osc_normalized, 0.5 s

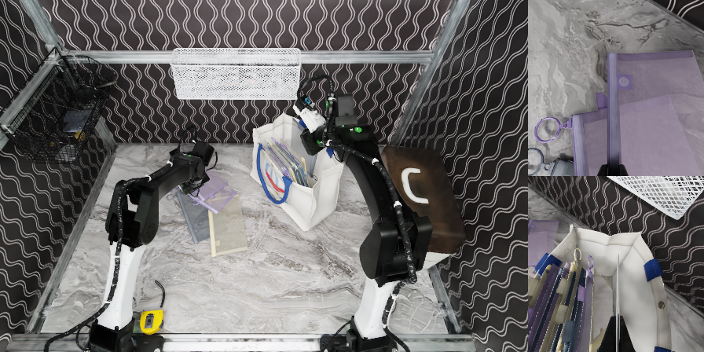R 509 -178 288, 70 37 -62, 58 -80 18, 2. L 527 212 23, 40 32 -86, 66 -75 3, 11. Camera -129 -55 885, 63 0 -78, 0 -100 0

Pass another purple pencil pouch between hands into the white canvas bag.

[0.039, 0.018, -0.256, -0.052, 0.082, -0.015, 0.46, 0.001, -0.005, 0.271, 0.004, -0.015, 0.007, 1.00]
